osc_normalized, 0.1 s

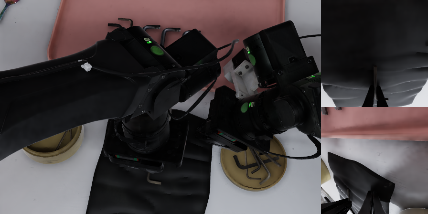R 292 -85 18, 10 58 -81, -16 -79 -59, 0. L 240 -3 24, -11 -6 -99, -20 -98 8, 3. Camera 3 1 701, 44 -3 -90, -1 -100 3

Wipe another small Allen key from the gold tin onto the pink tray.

[0.002, 0.003, 0.003, -0.002, -0.001, 0.003, 1.00, -0.050, 0.012, 0.000, 0.002, 0.004, 0.000, 1.00]
